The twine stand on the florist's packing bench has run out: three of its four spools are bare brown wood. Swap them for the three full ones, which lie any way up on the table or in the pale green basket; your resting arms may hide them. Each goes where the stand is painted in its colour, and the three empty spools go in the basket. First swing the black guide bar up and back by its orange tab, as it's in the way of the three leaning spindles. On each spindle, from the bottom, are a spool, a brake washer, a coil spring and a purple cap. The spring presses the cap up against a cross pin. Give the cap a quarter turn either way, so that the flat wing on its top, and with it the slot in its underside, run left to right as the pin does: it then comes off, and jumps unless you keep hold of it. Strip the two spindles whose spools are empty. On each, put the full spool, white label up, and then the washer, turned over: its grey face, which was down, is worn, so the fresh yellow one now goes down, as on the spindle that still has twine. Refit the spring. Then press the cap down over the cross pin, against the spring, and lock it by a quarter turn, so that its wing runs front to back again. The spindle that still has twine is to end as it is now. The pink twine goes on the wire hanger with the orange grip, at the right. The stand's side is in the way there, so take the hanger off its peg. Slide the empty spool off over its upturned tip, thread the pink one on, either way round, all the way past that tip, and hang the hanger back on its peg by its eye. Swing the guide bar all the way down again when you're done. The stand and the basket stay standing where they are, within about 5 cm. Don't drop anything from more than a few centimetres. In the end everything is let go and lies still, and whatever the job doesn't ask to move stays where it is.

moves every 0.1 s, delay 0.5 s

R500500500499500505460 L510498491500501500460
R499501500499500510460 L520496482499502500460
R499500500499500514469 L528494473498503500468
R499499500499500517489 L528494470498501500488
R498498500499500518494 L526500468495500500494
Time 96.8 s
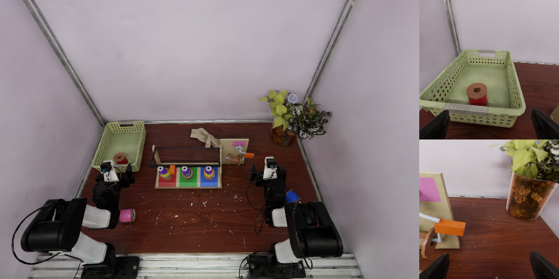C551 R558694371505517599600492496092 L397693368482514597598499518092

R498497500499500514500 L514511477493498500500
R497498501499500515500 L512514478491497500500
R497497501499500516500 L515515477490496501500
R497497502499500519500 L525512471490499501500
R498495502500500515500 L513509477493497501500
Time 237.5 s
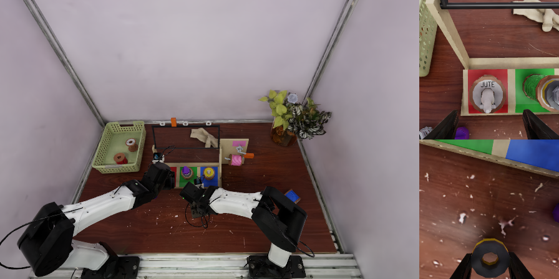C551 R488720330488595529597504526039 L448699361500569572600500500073

R503503500 L499510508
R500500501 L498511507
L498512506
L498512505
L498511504
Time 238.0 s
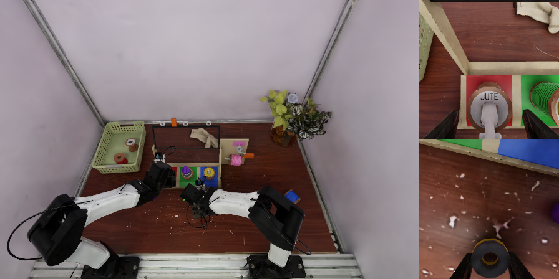C551 R490723330492595530597500523039 L447703365499568574600500501073

L497508503
L497506501
L497506500
L497506500
L497506500
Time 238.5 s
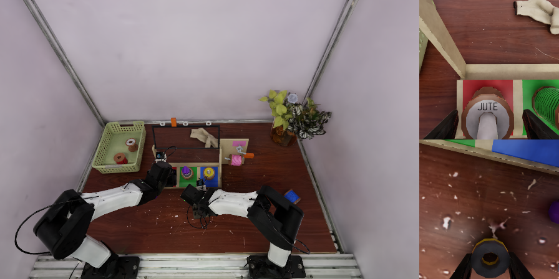C551 R491724330494595531597499522039 L448706368500567574600499501073

L497506500
L498504499
L499502500
hold
hold
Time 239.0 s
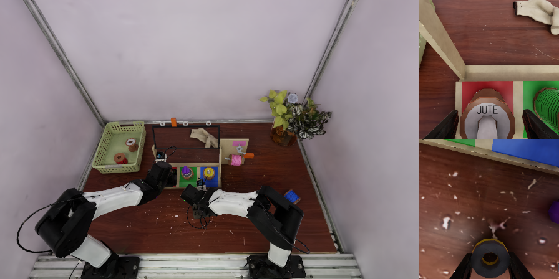C551 R491724330494595531597499522039 L448706368500567574600499501073

hold
L499502502
L499504503
L500504503
L500502501
L501500500500500500460
L501499500500500500460
L501499500500500500460
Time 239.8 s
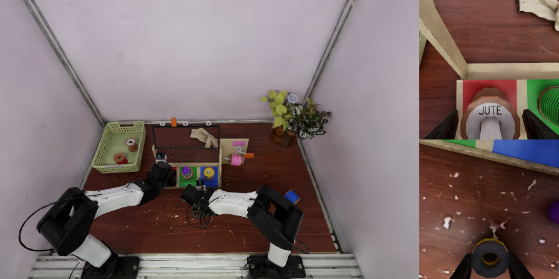C551 R491724330494595531597499522039 L447708368499567574600501501073

L499500500500500500460
L499500500500500500460
L500500500500500500460
L501496498
L503493497
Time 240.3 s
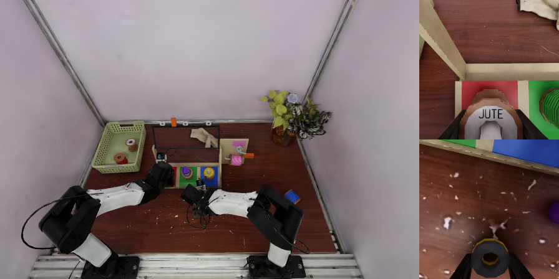C551 R491724330494595531597499522039 L447709369499567574600500501053

L502487495
L501480494
L500475492
L500472491
L500472491
L500472491
L500472491
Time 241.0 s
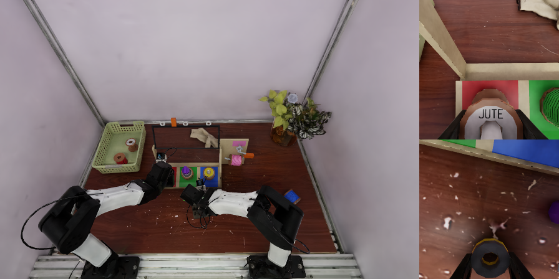C551 R491724330494595531597499522039 L447708369499568574600501501053

L500472491
L500472491
L500472491
L500471491
L499471490
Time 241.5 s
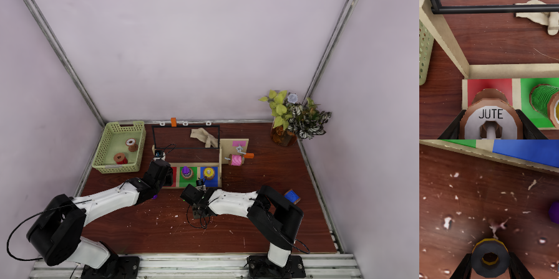C551 R491724330494595530597499522039 L447701366500568573600501500053

L499472491
L499473491
L499479494
L499484497
L499488498
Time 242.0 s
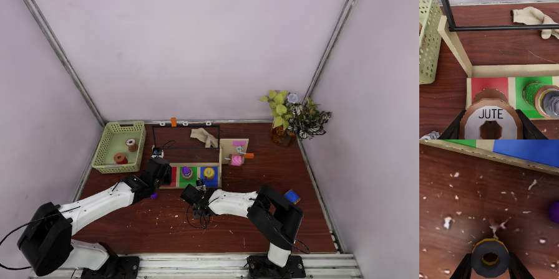C551 R491724330494595530597499522039 L447693363499568573600501500053

L500488499
L500488500
L500488500
L500488500
L500491500
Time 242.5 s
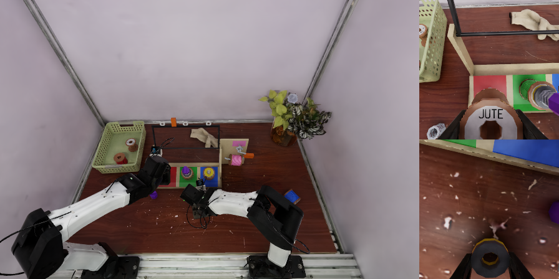C551 R491724330494595530597499522039 L447688361499569572600502499053

L500495501
hold
hold
hold
R500502500 L499492497
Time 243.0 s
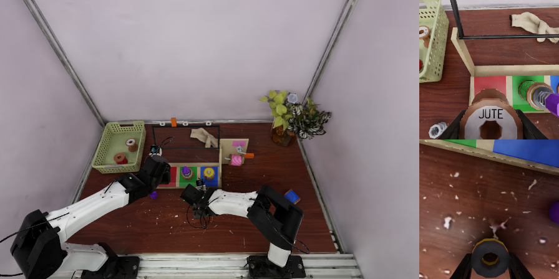C551 R491724330494595530597499522039 L447686360499568573600501501053

R500505500 L498484494
R500505500 L485478495499497500490
R500504500 L472476498498495499490
R501503500 L470485499497494500490
R501502500500500500522 L465494504495494501490
R501502500500500500522 L467500507493495501490
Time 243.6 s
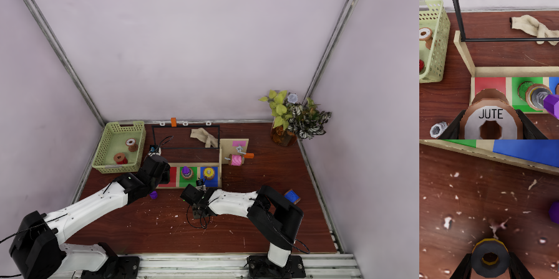C551 R491724330494595530597499522039 L447684360499568574600501501053

R501502499500500500520 L464500512493495500490
R501502499 L465501517494496499490
R502503499 L469506521494497499490
R503503499 L471511524493498500490
R504495496 L474513527493499499490
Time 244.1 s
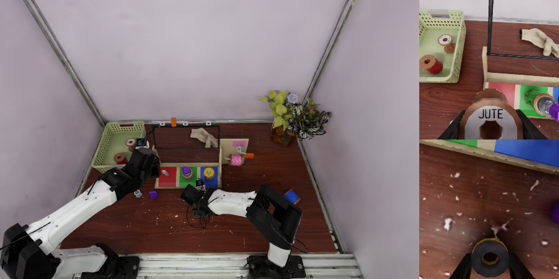C551 R490724330494595530597499522049 L437675361493567574599499511053

R504487493 L474512529494499499490
R504479492 L475511530495499498490
R504468497502502501500 L475511531495499498490
R503460505504504502500 L475510532496499498490
R503455511506505503500 L475510532496499498490
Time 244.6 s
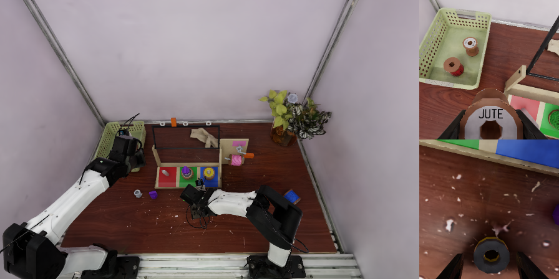C551 R490724330493595531597500522059 L420674370483570569597499524053

R505456522509507502500 L474511532496498498490
R509457530512509501500 L474512532496498498490
R511458538514511501500 L474514532496498498490
R512457542516512501500 L474516531495498498490
R511455543517511502500 L475517531495498497490
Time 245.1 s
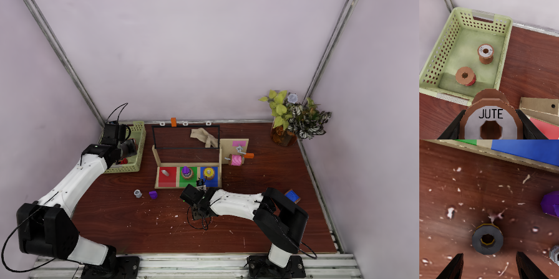C551 R491719328494595530597499523059 L406676381478574564594500533053

R511453544517511502500 L475518532495498497490
R509462532514508502500 L485517521496500498490
R508464531513508502500 L486519521495500498490
R508465531513507501500 L485521523495499498490
R508461538515508502500 L479521533496498497490
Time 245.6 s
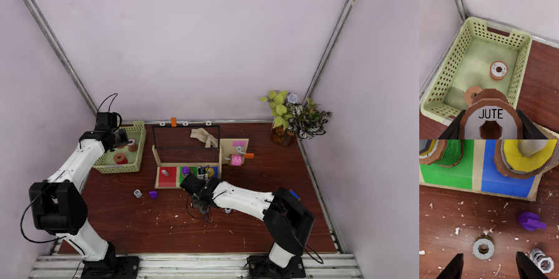C551 R492707338495591541599498514059 L393677395473575560591500541053

R507472536513507501500 L476527534495497497490
R506486531511505500500 L478530532494497497490
R504497527508504500500 L482531532494498497490
R503505525507503500500 L484534531494498497490
R503510524506502500500 L483536530494498497490
